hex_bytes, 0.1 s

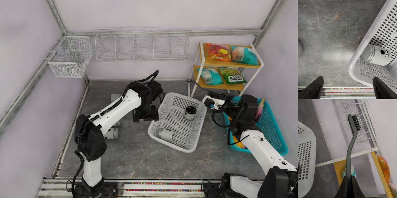R 301 576 502, -43 13 89, 33 -90 29, 8. L -22 677 411, 5 100 8, 100 -6 3, 78. Camera 852, -1 78 63, 100 2 0

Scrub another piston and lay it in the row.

800800800800800800FFF7ED8527F67E67FC89D2BE
